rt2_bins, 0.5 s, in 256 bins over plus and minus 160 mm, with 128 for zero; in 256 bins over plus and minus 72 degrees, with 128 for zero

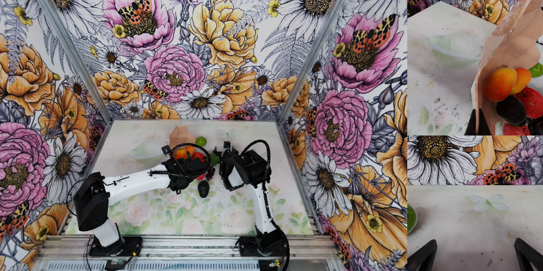R 486 -174 40, 98 -1 -17, -1 -100 0, 94. L 300 86 172, 74 32 -59, 47 -87 12, 3. Camera -133 -39 893, 64 -2 -77, 0 -100 2

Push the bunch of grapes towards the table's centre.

0 128 128 128 128 128 128 0 130 138 130 134 126 127 255
